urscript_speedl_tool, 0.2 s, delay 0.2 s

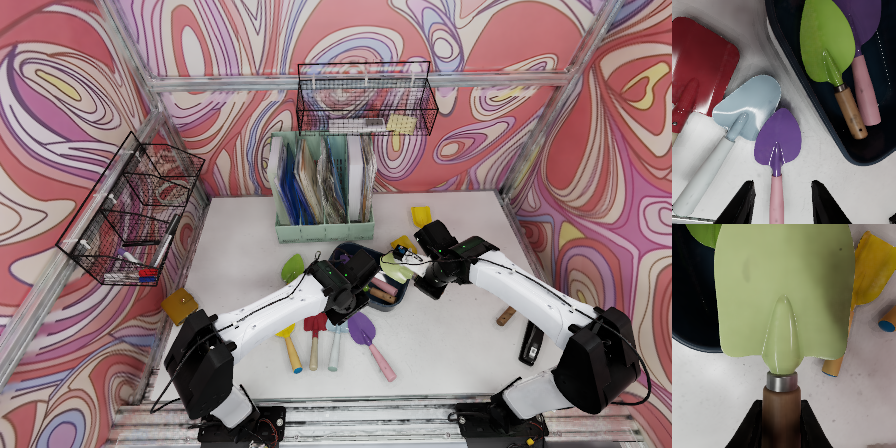R 221 745 402, -8 96 28, 59 -18 79, 22. L 20 749 336, 16 96 25, 82 -27 50, 38. Camera 872, -1 78 63, 100 2 0

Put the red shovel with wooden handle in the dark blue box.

speedl(in_tool([0.129, 0.022, 0.059, -0.03, 0.16, -0.41]), a=5) # right
rq_move(239) # right
speedl(in_tool([-0.016, -0.101, -0.020, 0.09, 0.00, 0.40]), a=5) # left
rq_move(151) # left
